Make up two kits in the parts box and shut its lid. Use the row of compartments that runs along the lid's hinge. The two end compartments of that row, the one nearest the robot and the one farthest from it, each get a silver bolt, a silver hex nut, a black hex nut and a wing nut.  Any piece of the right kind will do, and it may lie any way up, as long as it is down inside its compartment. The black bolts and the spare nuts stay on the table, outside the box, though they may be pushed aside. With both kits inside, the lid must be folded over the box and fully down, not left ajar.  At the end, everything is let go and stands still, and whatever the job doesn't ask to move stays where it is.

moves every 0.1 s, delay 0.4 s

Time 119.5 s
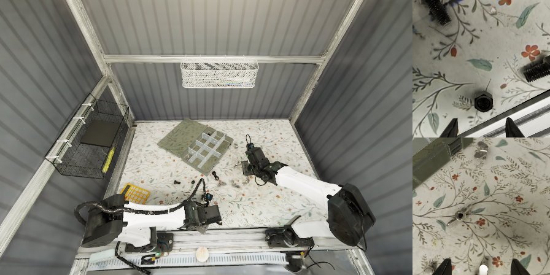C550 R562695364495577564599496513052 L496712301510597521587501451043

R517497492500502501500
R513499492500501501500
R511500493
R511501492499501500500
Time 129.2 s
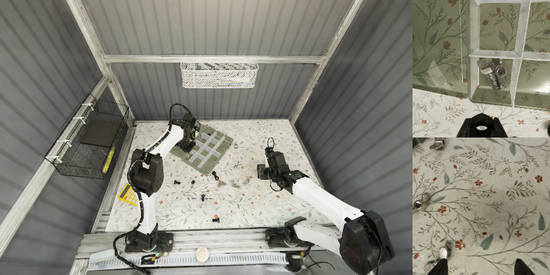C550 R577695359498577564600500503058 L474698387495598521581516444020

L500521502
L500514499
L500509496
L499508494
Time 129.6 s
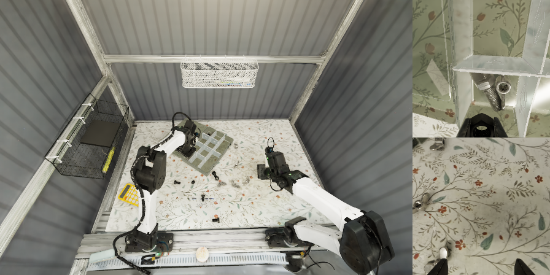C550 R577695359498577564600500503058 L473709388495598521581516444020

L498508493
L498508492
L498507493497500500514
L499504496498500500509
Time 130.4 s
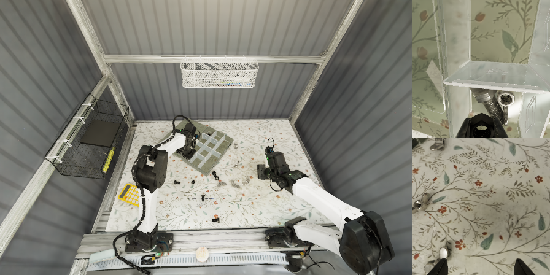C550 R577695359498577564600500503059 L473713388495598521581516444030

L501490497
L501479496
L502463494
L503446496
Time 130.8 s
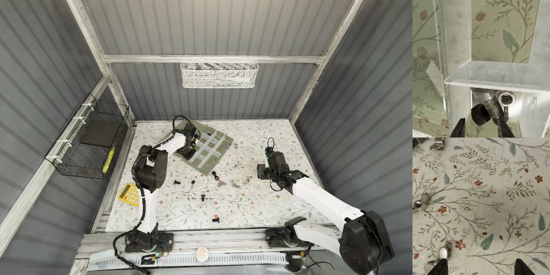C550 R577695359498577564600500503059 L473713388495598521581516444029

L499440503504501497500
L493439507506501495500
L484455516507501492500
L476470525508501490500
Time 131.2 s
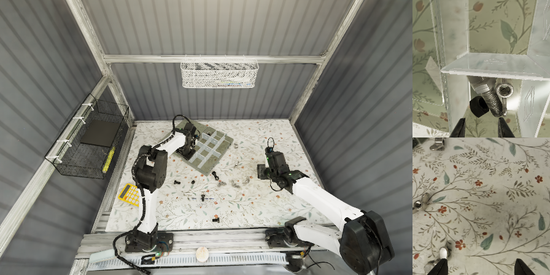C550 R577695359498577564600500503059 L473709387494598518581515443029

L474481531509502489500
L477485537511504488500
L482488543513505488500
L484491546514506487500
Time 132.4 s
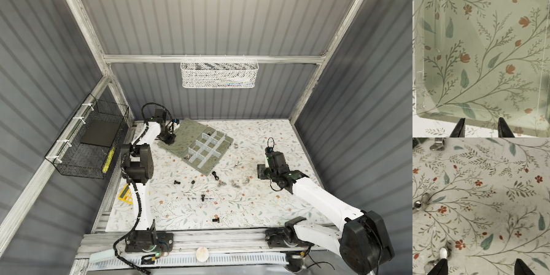C550 R577695359498577564600500503059 L448703411518592534584504445029

L488492540513506489500
L495491529511505491500
L502493523509505493500
L506495520508505494500
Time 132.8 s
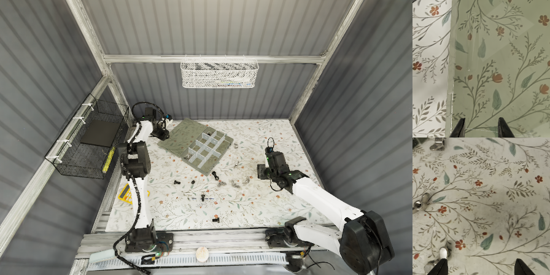C550 R577695359498577564600500503059 L439705423528587542583500445029

L507497520508504496500
L506498518508503496500
L504496516507503497500
L504493516507503497500
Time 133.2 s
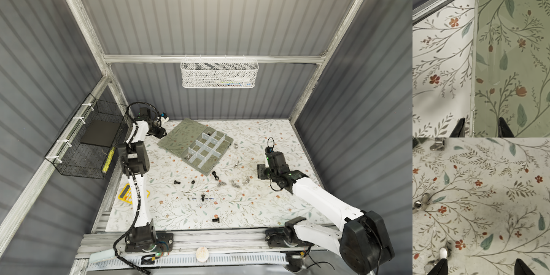C550 R577695359498577564600500503059 L436708429533583544582497443029

L504493515507503497500
L505494513507502497500
L505494513507502498500
L505494512506502498500
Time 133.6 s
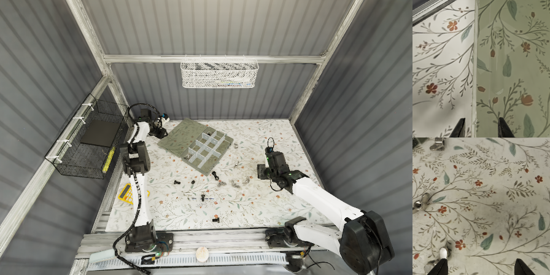C550 R577695359498577564600500503059 L437712431535582545582496443029

L505496509505502498500
L505496508504502498500
L506493508505502498500
L505493508505502498500
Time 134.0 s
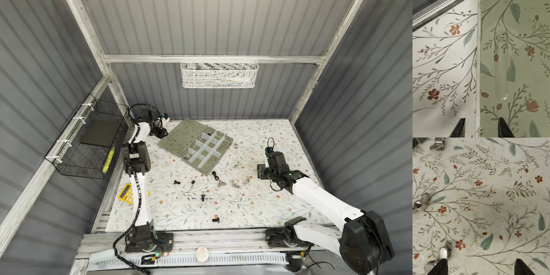C550 R577695359498577564600500503059 L437712432535581547582498442029

L505493508505502498500
L505494506504502498500
L505495504502502498500
L504497502
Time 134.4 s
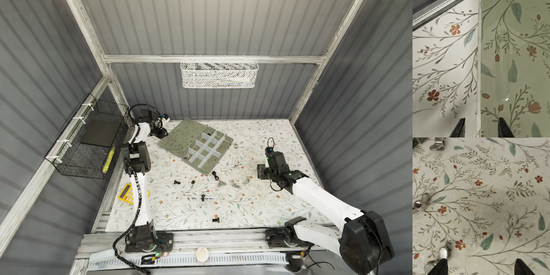C550 R577695359498577564600500503059 L437713433535581547582498442029

L502498502
L500497501
L500496501
L500497500
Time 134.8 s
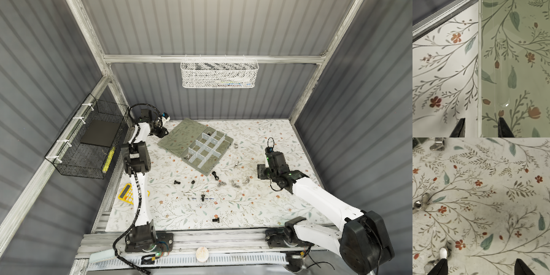C550 R577695359498577564600500503059 L438712434538579549581498441029

hold
hold
L500501498
L500501498
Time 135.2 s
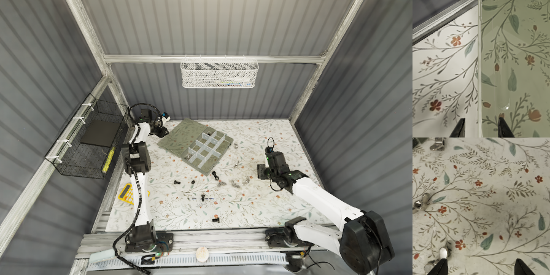C550 R577695359498577564600500503059 L438712435538578549581498441029

hold
hold
hold
hold
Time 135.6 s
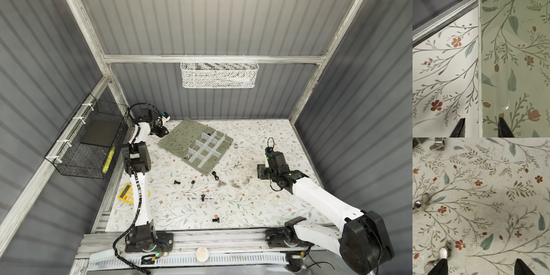C550 R577695359498577564600500503059 L438711435538579549580498441029

L501510503
L503521505
L504527507
L504529509
L504518508
L503507507503499501500
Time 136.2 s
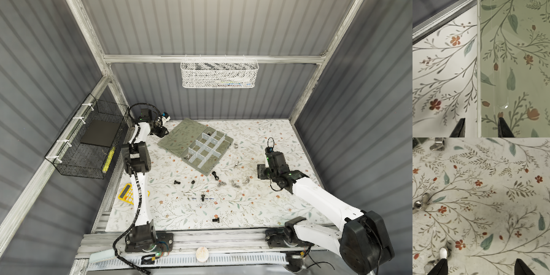C550 R577695359498577564600500503059 L438713434538579548580497441029

L501499507503498501500
L501499505502498501500
L500500503
L500500503
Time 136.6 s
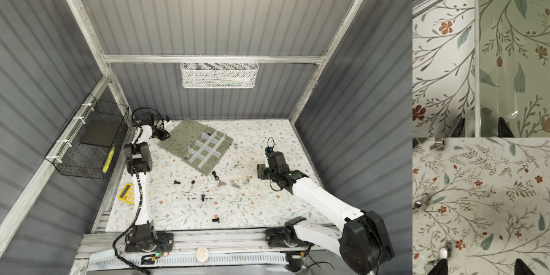C550 R577695359498577564600500503059 L439720435539579547580496440029

L499501502
L499502501
L499502499500499500471
L499502498500500500471
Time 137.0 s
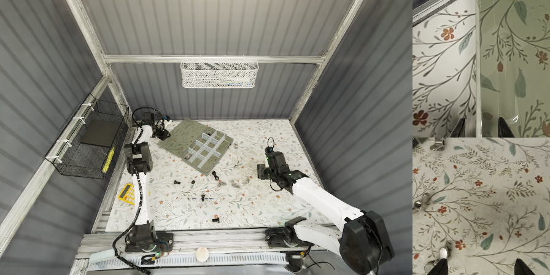C550 R577695359498577564600500503059 L439720436539579548580497440029

L499500499500500500488
hold
hold
hold
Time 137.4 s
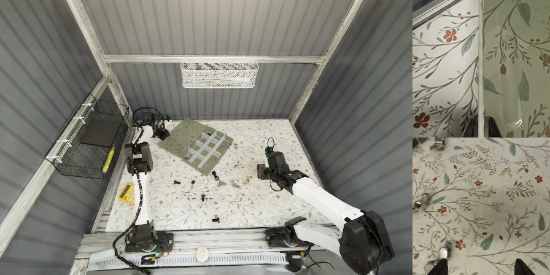C550 R577695359498577564600500503059 L439720437538578549581498441003

L499489498502500503498
L497480497503500505498
L496464497507500510498
L495449499511501515498
L496440501514501520498
L498435504517502522498
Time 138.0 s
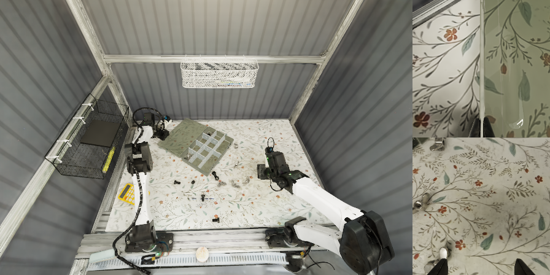C550 R577695359498577564600500503059 L439720436537578550581498442003

L500437504518503522498
L503440502517503522499
L505442501517503521499
L506442500517504522499
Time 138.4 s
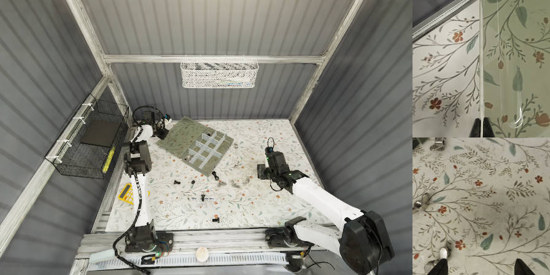C550 R577695359498577564600500503059 L438711434526579555582513444002

L509442498518504522499
L511442496518504522499
L514446495518504522499
L516451496517504522499
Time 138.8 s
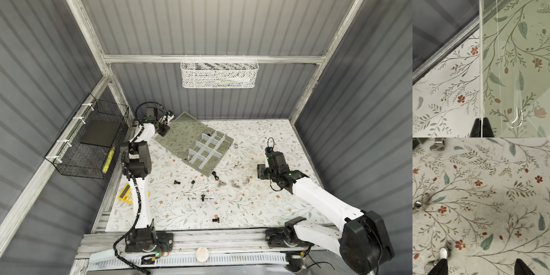C550 R577695359498577564600500503059 L439699434512575565577534446002

L515461499515504519499
L513470501513505516499
L510478503510505512499
L506483504507504509499
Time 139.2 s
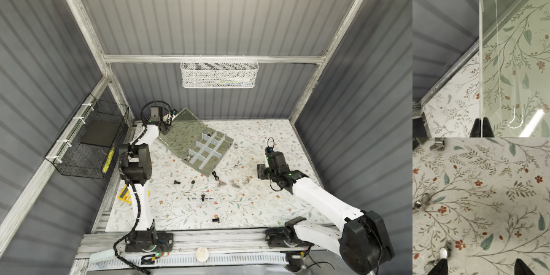C550 R577695359498577564600500503059 L443688431499568574569554452002

L504486505505504508499
L504487505505504507499
L504487505504504506499
L503487505504504506499
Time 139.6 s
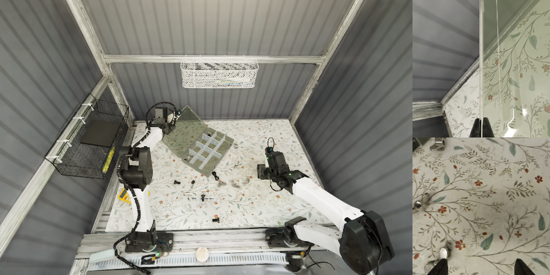C550 R577695359498577564600500503059 L445683430494562578563563455002

L502489504504503505499
L501490503503503505499
L499492502502502503499
L498494500
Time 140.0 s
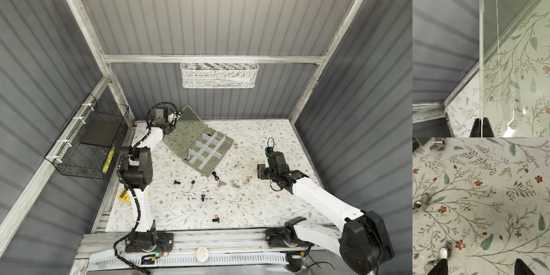C550 R577695359498577564600500503059 L446683430494561579562565455002

L497496499
L497497499
L497497499
L498497499
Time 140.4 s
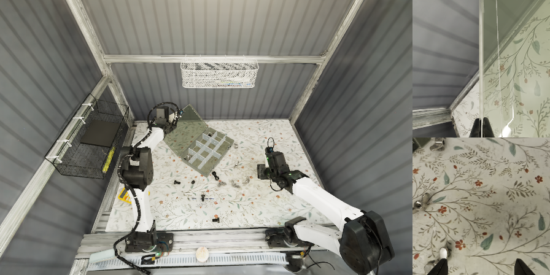C550 R577695359498577564600500503059 L447681431495558581558568455002

L499497499
L499498499
L499498499
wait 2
L499499499500499499517
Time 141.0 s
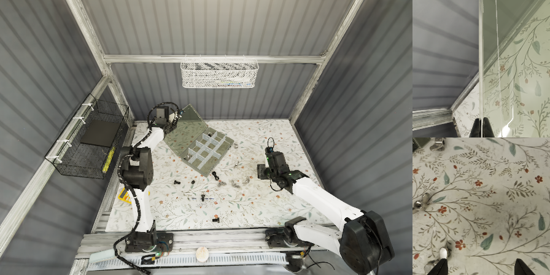C550 R577695359498577564600500503059 L447681431495558581557568455002

L499499499500499500517
L500499500500498498513
L500500501500497497500
L500501502500497496500
L501500502501498496500
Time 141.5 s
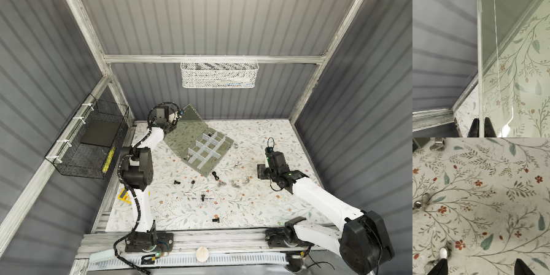C550 R577695359498577564600500503059 L447680431495559581554570453017

L502502502496498490515
L503503501492499485515
L503506501488499481522
L504518499483500478515
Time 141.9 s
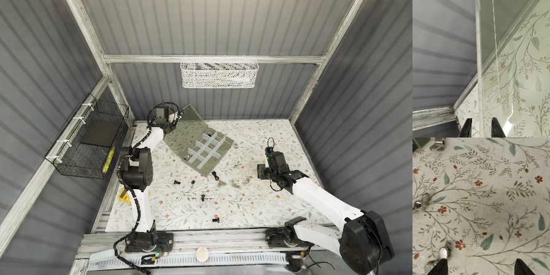C550 R577695359498577564600500503059 L447681430494559580555569453018

L506534496478501477519
L509545493475503476512
L510549490474503475510
L511546490475503475500
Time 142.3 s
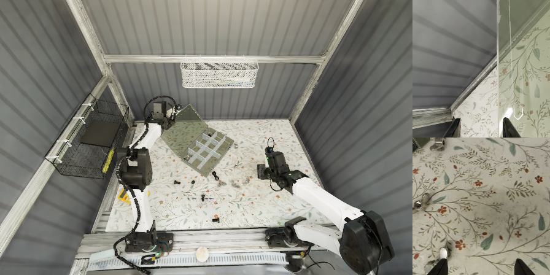C550 R577695359498577564600500503059 L446672432500560580566560455045

L511543490476503475500
L512541490476503474500
L512541489476503474500
L513541488476503474500
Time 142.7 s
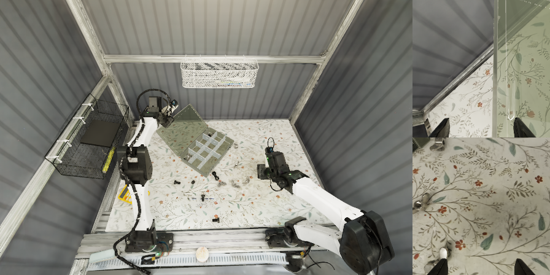C550 R577695359498577564600500503059 L447677432514571569576536447059

L517534483480503480500
L522527479484504486500
L529511476489504491500
L531497475492503495500
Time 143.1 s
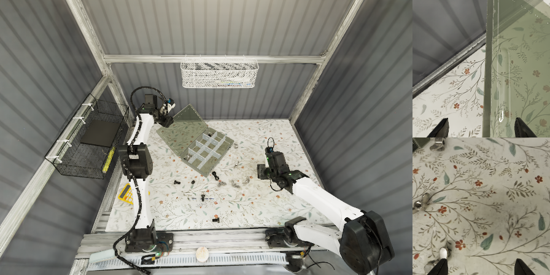C550 R577695359498577564600500503059 L447681432530576558582511443060

L542478468495503497500
L549460465498503498500
L549462463499503499494
L548473464498503499494
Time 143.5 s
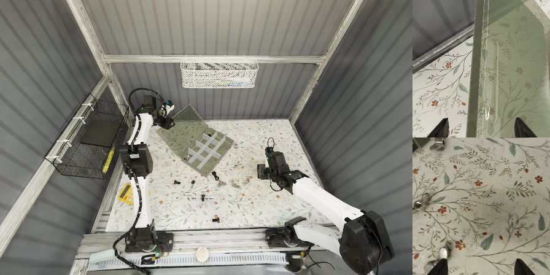C550 R577695359498577564600500503059 L451685428536579550582498443060

L543488466496502499500
L528502477495501499500
L528507478495500500500
L531509476495500500500
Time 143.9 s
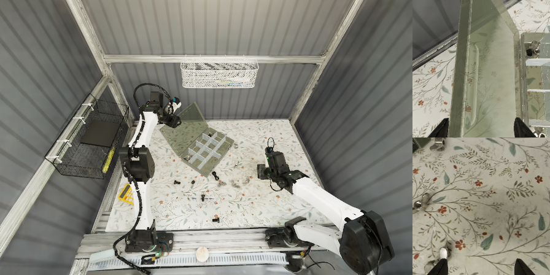C550 R577695359498577564600500503059 L465670419537577552581501442055

L539508470495501501500
L533507475496502500500
L532509477496502499494
L531513478497501499494
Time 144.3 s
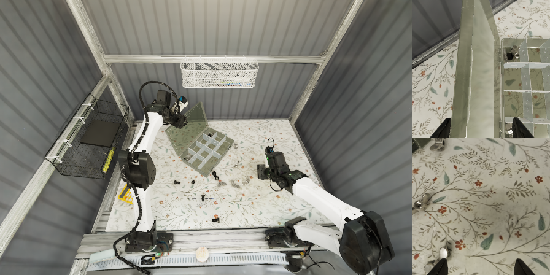C550 R577695359498577564600500503059 L472666413536577553582501443055

L536515474
L531513478
L531515479
L530519481
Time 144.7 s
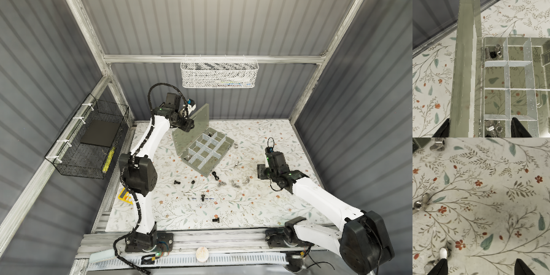C550 R577695359498577564600500503059 L482665406536578552581501442050

L534523477
L528520482
L527524483
L526527485
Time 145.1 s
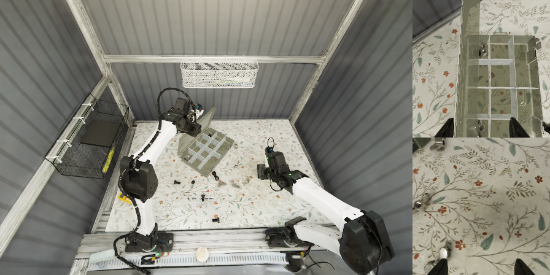C550 R577695359498577564600500503059 L491667399536578551581501441050

L529531481
L524525484
L522529486
L521531488
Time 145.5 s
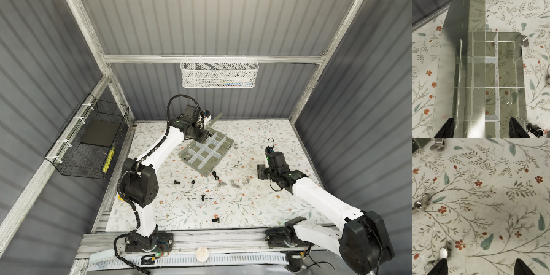C550 R577695359498577564600500503059 L500672393537578550581500441050

L523538485
L519531488
L517533490
L516536493
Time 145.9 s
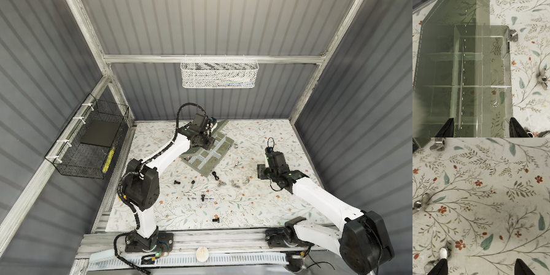C550 R577695359498577564600500503059 L507679388537579550581500441050

L516544491
L514541492
L511541495
L508541498
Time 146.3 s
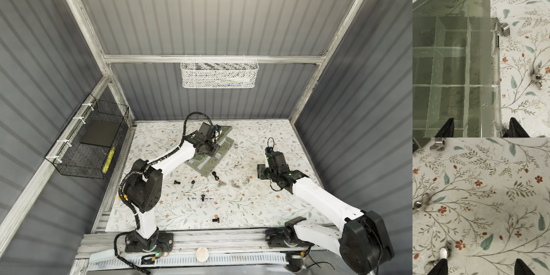C550 R577695359498577564600500503059 L513686384537578550580500441050

L505544497498499503500
L505544496497500503500
L504540495497500503500
L502536496497500503500
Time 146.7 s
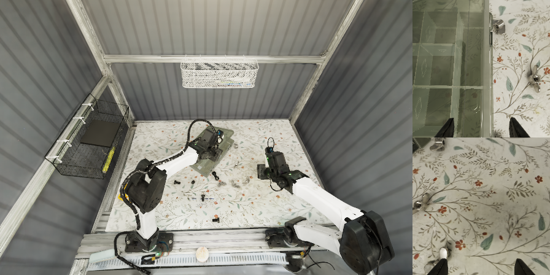C550 R577695359498577564600500503059 L517692382538576552581500441050

L502534495497501503500
L502535495497501503500
L501536494497501503500
L501537493497501504500
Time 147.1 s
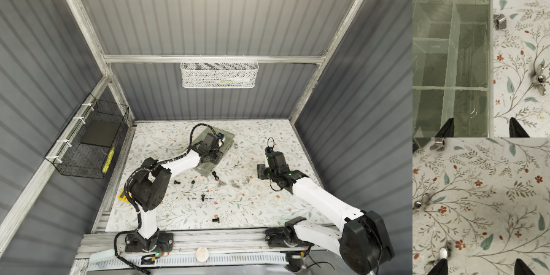C550 R577695359498577564600500503059 L518697381538577552581500441050

L501534493497501504500
L500530494497501504500
L500528494496501503500
L499527494496501503500
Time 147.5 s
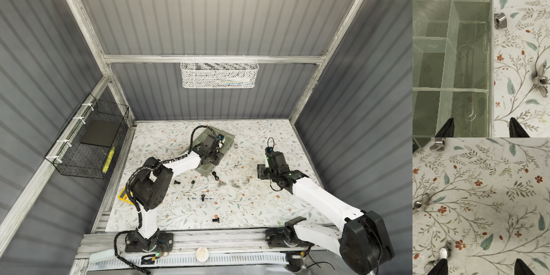C550 R577695359498577564600500503059 L519700381538576552581499442050

L499527494496501504500
L499528494496501504500
L498525494496501504500
L498516495497501503500
